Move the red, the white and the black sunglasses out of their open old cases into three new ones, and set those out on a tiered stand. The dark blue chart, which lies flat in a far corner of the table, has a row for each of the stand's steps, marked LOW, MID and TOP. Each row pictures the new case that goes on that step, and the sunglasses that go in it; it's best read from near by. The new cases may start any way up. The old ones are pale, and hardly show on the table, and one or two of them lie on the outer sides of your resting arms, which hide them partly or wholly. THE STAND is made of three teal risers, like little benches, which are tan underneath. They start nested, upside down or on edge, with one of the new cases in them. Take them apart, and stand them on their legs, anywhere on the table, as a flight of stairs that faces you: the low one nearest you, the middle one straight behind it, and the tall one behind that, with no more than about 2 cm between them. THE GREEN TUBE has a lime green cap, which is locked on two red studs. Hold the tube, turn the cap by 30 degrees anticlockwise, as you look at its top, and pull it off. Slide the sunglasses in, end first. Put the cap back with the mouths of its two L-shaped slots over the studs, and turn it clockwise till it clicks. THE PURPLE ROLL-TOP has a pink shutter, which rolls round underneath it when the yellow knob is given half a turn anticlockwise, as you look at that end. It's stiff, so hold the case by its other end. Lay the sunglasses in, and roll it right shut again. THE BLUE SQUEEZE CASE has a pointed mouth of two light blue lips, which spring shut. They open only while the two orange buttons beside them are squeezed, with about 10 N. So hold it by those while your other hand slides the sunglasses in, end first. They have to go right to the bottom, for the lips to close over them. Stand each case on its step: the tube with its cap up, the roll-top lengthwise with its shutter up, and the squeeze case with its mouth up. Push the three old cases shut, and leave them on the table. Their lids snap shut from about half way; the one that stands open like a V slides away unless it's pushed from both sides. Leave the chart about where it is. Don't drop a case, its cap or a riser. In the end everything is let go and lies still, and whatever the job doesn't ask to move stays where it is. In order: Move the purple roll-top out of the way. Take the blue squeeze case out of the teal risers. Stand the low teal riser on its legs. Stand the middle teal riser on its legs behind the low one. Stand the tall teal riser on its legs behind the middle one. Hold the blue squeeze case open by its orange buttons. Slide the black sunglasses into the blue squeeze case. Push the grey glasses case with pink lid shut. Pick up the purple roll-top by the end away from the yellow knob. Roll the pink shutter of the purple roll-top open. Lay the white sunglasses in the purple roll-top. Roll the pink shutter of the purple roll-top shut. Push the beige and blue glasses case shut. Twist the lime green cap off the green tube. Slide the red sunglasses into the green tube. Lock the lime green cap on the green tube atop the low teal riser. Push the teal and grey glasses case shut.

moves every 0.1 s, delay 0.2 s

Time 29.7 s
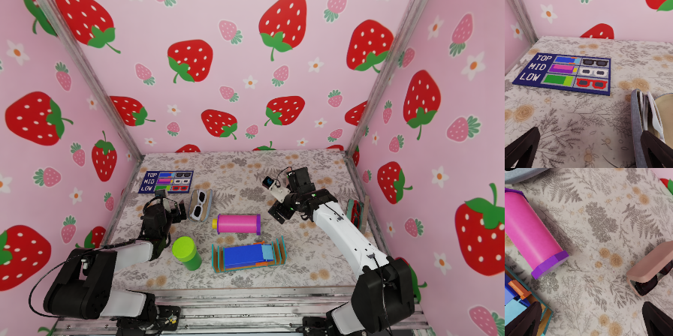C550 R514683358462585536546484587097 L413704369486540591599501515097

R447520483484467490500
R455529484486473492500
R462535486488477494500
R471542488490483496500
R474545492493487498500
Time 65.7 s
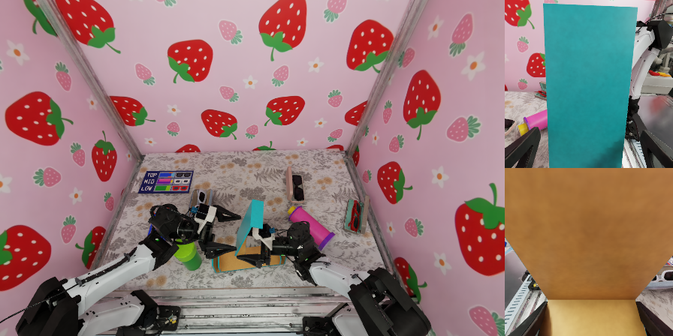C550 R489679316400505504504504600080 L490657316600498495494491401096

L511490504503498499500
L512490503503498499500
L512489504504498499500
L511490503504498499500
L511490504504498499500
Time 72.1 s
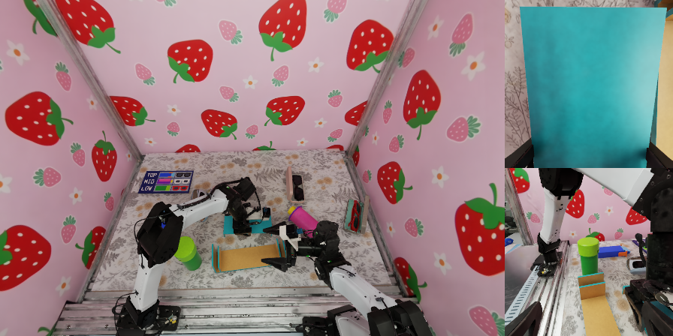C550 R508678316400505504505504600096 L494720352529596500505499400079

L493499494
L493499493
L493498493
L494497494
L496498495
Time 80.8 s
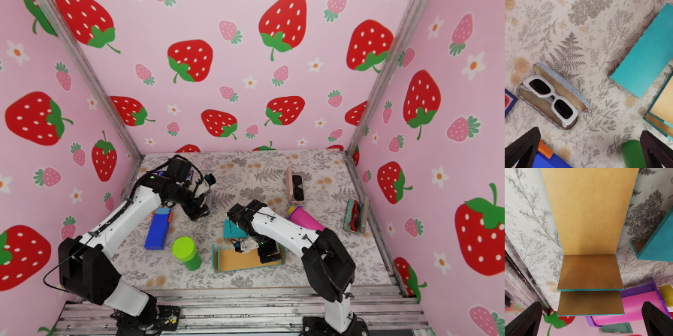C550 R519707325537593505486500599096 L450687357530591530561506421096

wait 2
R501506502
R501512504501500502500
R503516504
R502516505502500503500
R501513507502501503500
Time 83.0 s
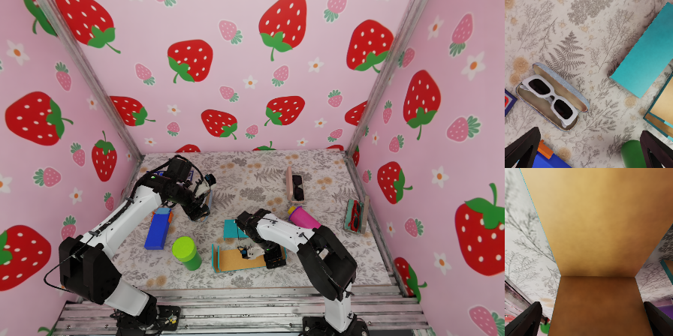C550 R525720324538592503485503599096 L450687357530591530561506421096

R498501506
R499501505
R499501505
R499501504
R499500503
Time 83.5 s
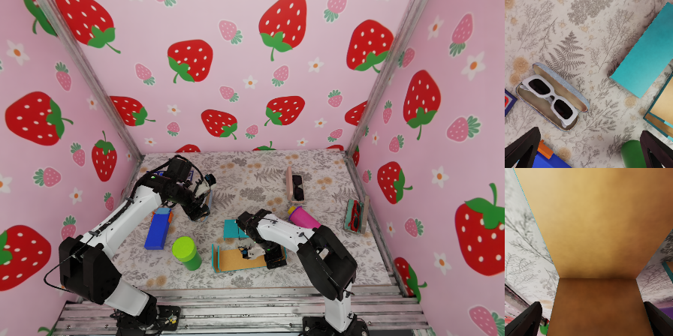C550 R525720324537593504485502599096 L450687357530591530561506421096

R499499502
hold
hold
hold
R500499500500500500460
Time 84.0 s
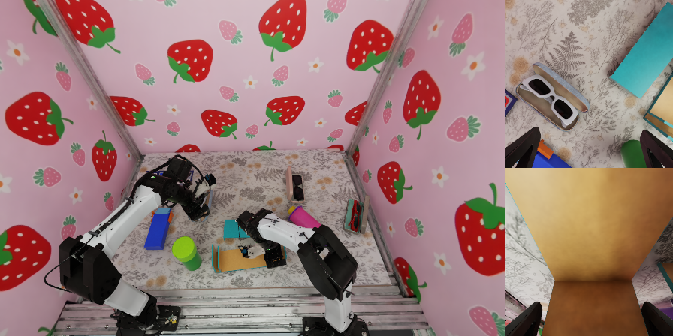C550 R524720325537593505486501599096 L450687357530591530561506421096

R500499500500500500460
R500499500500500500460
R500499500500500500460
R500499500500500500460
R503487497498500498490
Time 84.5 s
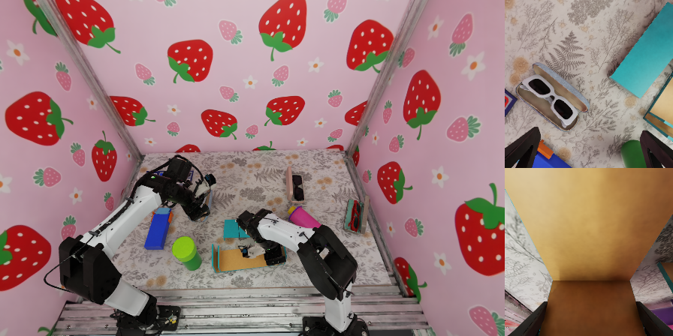C550 R524720325537593505485501599080 L450687357530591530561506421096

R506475494497500497490
R506458493497500497490
R505446495498500498490
R503439496
R503438496
R501445496499500501490
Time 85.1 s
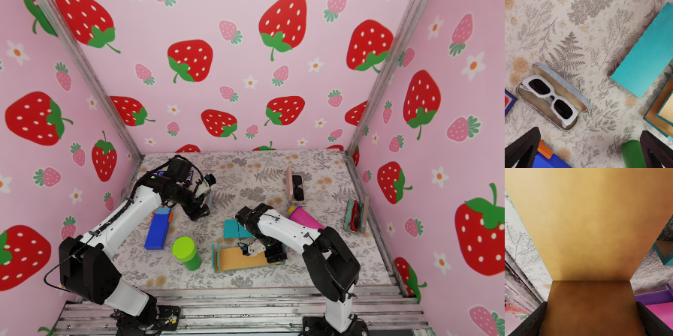C550 R524706326538593504485502599080 L450687357530591530561506421096

R498450497500500504490
R493461493498501511490
R488469490496502518490
R482476488495503526490
R476479489496503532490
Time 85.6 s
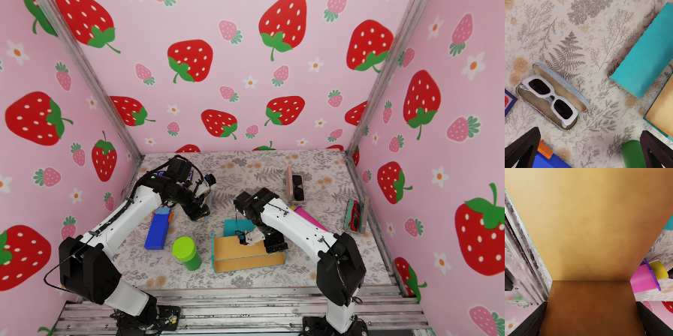C550 R523691326529596504487500599080 L450687357530591530561506421096

R472481491498503534490
R470484492498502534490
R468487493498502534490 L505491497502500494500
R466488495498502534490 L510483494504499488500
R463486496498502538490 L517469487509500476500
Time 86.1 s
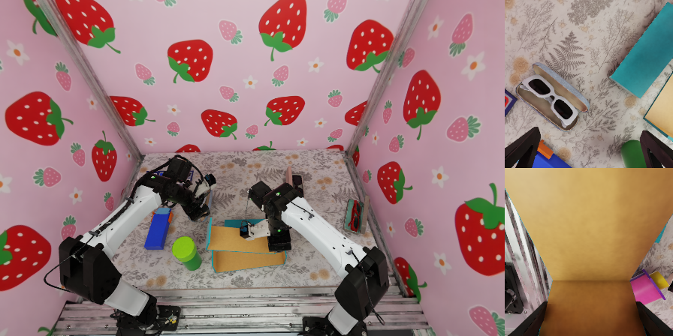C550 R519686322496600499493501600080 L451687357531590530561505421096

R459481497500501542490 L522455481514501467500
R456476497500502548490 L526447475516504461500
R454472498501502552490 L529445474516507458500
R454469499502503554490 L530448471514511457500
R454468500502503554490 L530450469512514458500
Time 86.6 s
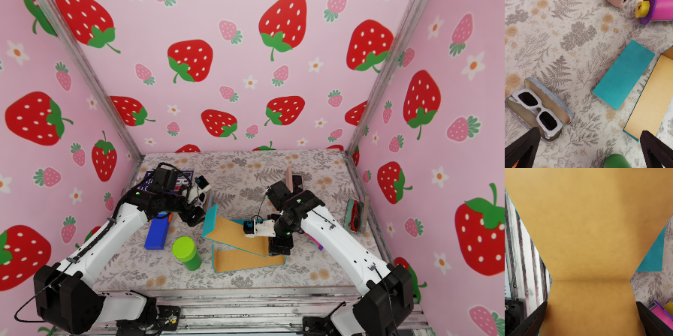C550 R513684319459591497499503600080 L456677349558571540560495420096

R457467500502503552490 L530449467511518460500
R460465501503502550490 L530447465512520461500
R464464502504502546490 L530449463512523464500
R467463502505501543490 L529451460511525466500
R471462502506500539490 L531452461512526470500
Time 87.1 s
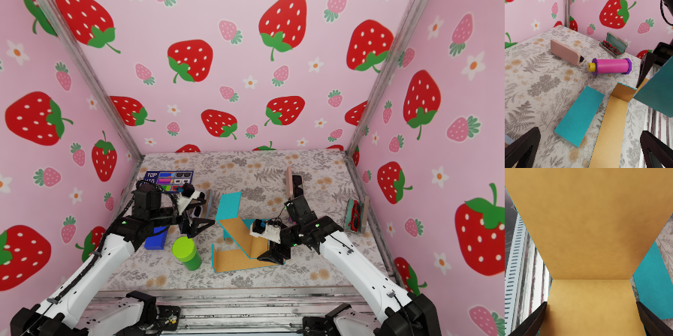C550 R504684316421561501508509599080 L465666337589532534541480411096

R474461502506499536490 L532453460513527473500
R477460501507498534490 L535458461512526478500
R479461499508498532490 L536465465510524483500
R481462496509497530490 L534474473507518488500
R482462494510497528490 L531481480505512492500
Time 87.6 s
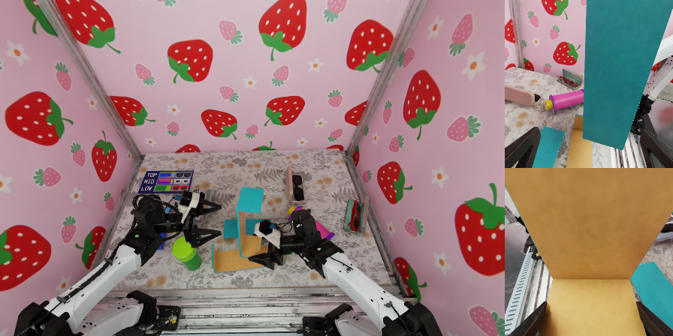C550 R498684316406532507513516598080 L479656324600502505505481402096

R484473494508496524490 L519485489504506495500
R487486493506496519490 L509486496503502496500
R490485493506496514490 L503485502504499496500
R492478494508496511490 L502486503504498497500
R494472496510496510490 L502488503503498497500
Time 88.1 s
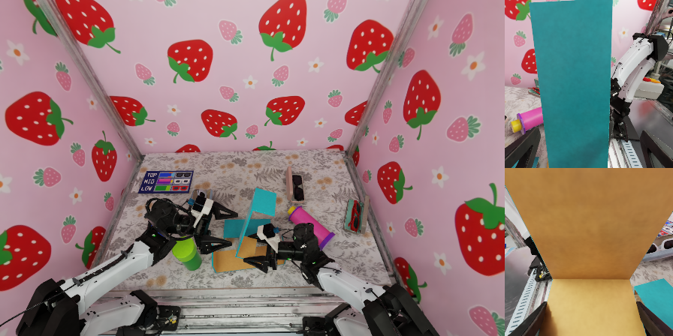C550 R494686315401514509511522597080 L487654318600497492491482402096

R495476496509496508490 L502488503503498497500
R495480496508496507490 L501489503502498498500
R495483495507496506490 L501492502
R496486495506497505490 L500496501
R497490497504498503490
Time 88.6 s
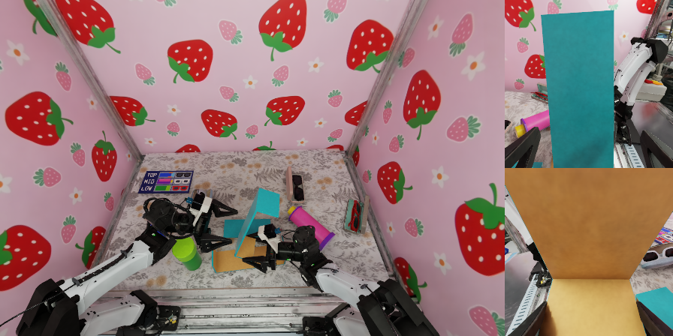C550 R494681314401508508509517598080 L487651319600495494493485401096

R499493499503499502490
R499497500
hold
hold
hold
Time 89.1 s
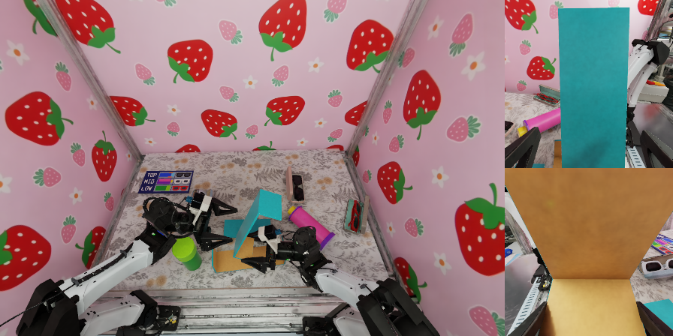C550 R493679314400505506507514599080 L487651319600495494494485401096

hold
L503500499
L505500499499499500500
L508500498
L509499498
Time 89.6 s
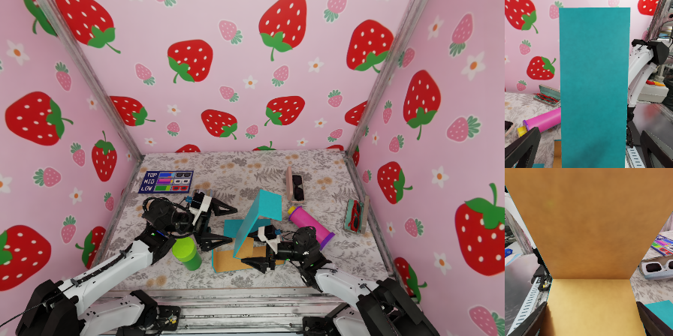C550 R493679313400505506507514599080 L488651319600495494494485401096

L510499499499499499500
L510498500
L511498501
L512498502
L513498503
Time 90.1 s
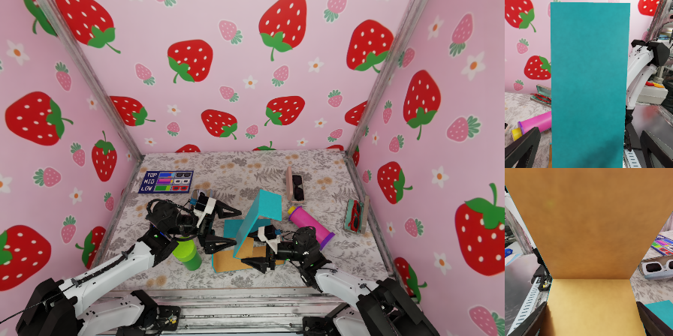C550 R493679313400505506506514599080 L491651317600495494494483402096

L513498503
L513498503
L513498503
L513498503
L512499503
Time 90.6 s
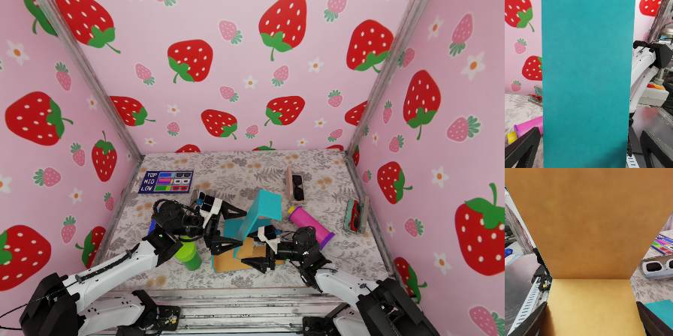C550 R493680313400505506507515599080 L496650317600495495494482402096

L510499503
L510500503
L511499502
L510499502
L507499502
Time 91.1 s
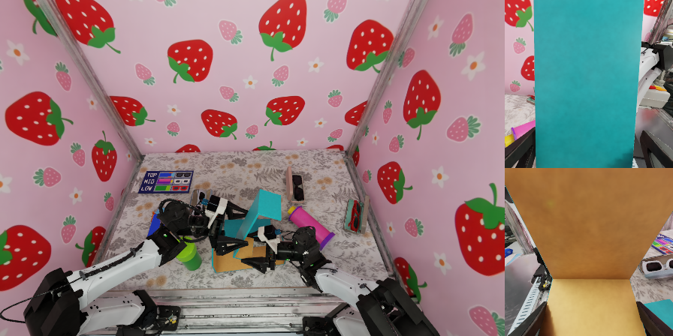C550 R493679314400505506507515599080 L499650317600495495494481402096

L505499503
L504499503
L504499502
L503499502
L502499501
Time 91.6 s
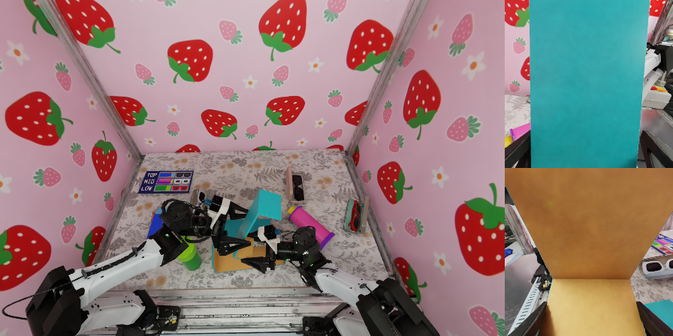C550 R493679314400505506507515599080 L500650317600495495495481402096

L501498501
L501498501
hold
hold
L500500499499501500460
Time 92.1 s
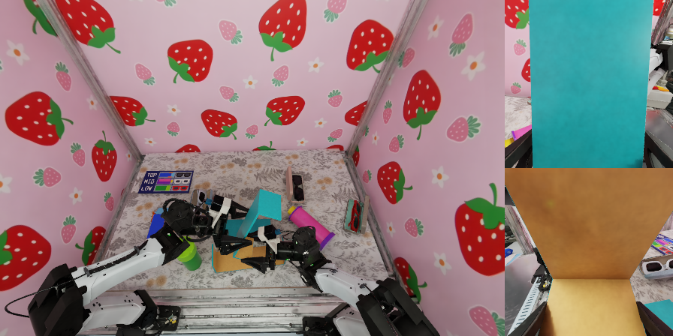C550 R493679314400505506507515599080 L501650317600494495495484402096

L500501499499501500460
L500501499499501500460
L500501499499501500460
L500501499499501500460
hold
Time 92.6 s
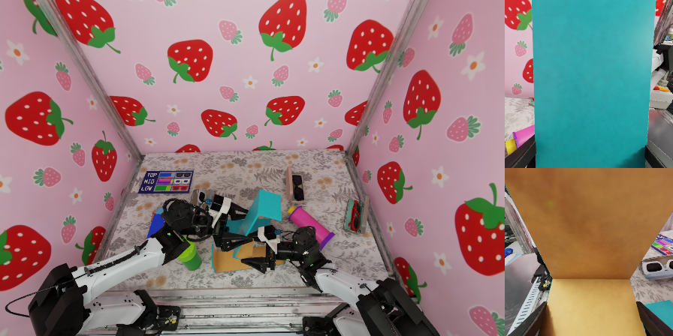C550 R493679313400505506506514599080 L501650318600494496495484401080

hold
hold
hold
R501499500500500500518
R501499500500500500518
R500500500500500500516
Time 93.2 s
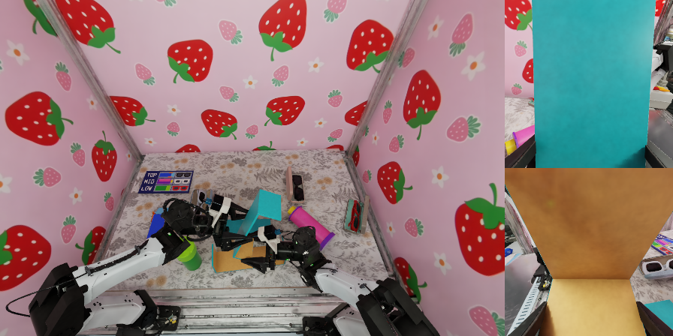C550 R493679314400505506506514599088 L501650318600494495495483402080

hold
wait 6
R505501498
R509502496499499499500
R512502496
R515503495
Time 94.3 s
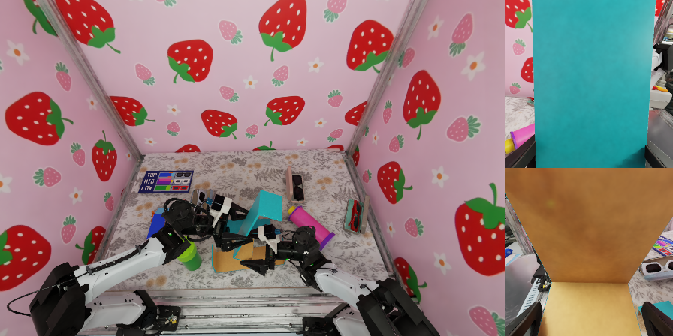C550 R493679314400504506507514599096 L501651317600494495494483402080

R515506494498498499500 L499504507500497505490
R515507493498497499500 L499509513499494509490
R514507493499497499500 L497517527500490517490
R514505493499497499500 L496521539503486522490
R514504492499497499500 L493530552505484529490
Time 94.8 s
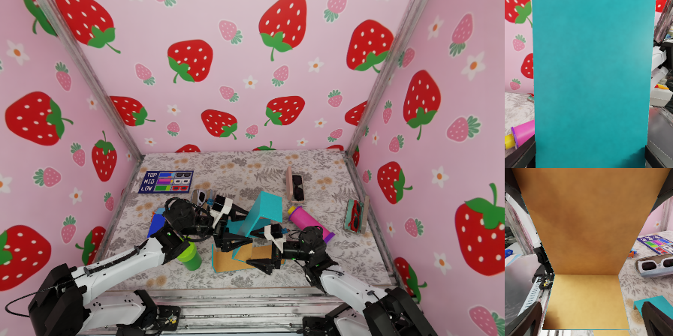C550 R499678314400504507507515599096 L501652320600503498499482402080

R514505491499497499500 L491544557505484535490
R517507490498496499500 L490559560503487541490
R519508489498496499500 L487569558501489545490
R525509493497498498500 L484572554501495548490
R529509495496500497500 L481571551500500549490
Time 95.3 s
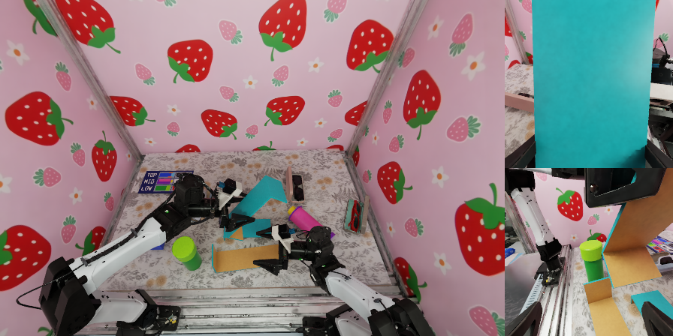C550 R504678314400504507507514599096 L499660341592534517521493402080

R524510503495503494500 L479573548498505549490
R515510509494504492500 L476576544496509548490
R506510524494508484500 L477577538493512544490
R503511538494513477500 L479575534491514540490
R503520541494515467500 L482568527492512531490
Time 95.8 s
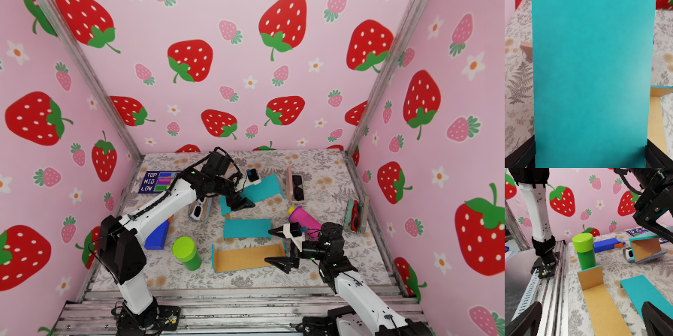C550 R512678318401511513515516598096 L498682365563576516519506402080

R504532535492513460500 L484561520492511524490
R509541520491508454500 L484553509492508518490
R516545510491504451500 L486546505493506514490
R524543497492498449500 L487543500492504510490
R528540489492493449500 L488542498493503508490
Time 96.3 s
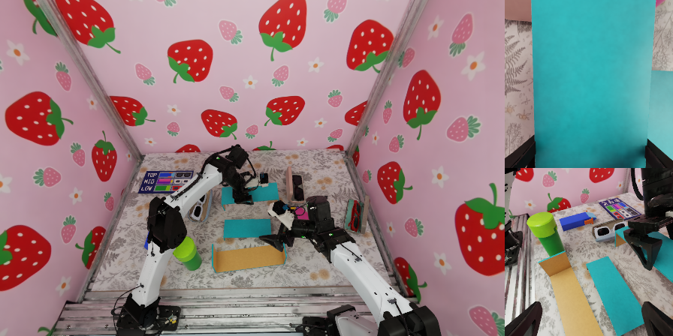C550 R511681335421555527534503594096 L496703377542591507506505400080

R532534482492488450500 L490533497493502506490
R534529477491484452500 L491524497494502505490
R536524475491481454500 L491520496494501504490
R537520473490479456500 L491518496495501504490
R535518476491478461500 L491516496495501503490
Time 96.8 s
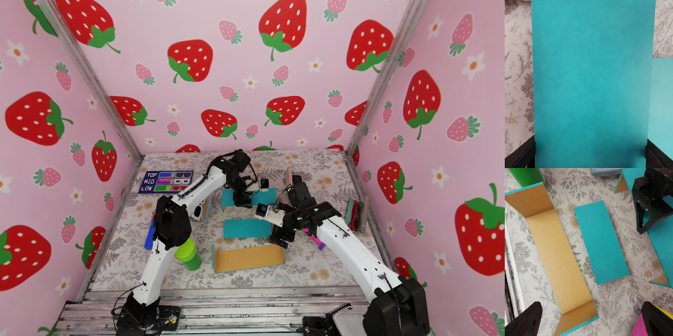C550 R518689333459590516518490598096 L496708377539592505504504400080

R532516479491478465500 L491516496495501503490
R528520480491481471500 L492516495494500503490
R523523481491483475500 L493514494494500503490
R518528482491487482500 L496509494496500502490
R514532484492491487500 L499502495
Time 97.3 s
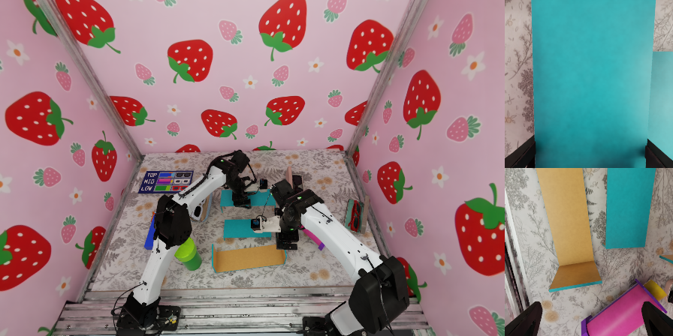C550 R525695330491599507493492599096 L493712377536593502503501400080

R512526486492494491500 L501497497
R508517489494496494500 L501495499
R504508493496497497500 L502494499
R503506492496497498500 L502494499
R503506491495497497500 L502495499
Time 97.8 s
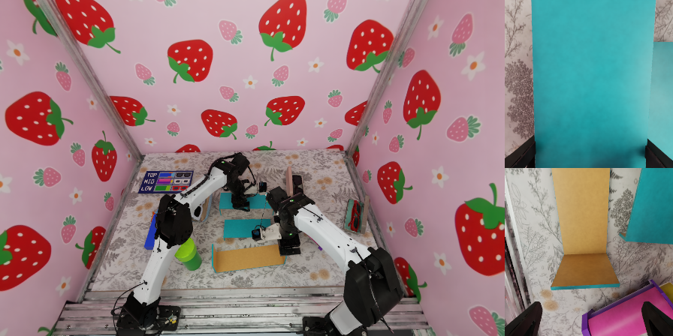C550 R527700328499600503488496599096 L493714376535593500503499400080

R504506490495498497500 L502494500
R503506491495498498500 L502494500
R503505492496499498500 L502493501
R503503494497499499500 L502493501
R502501496 L501493501
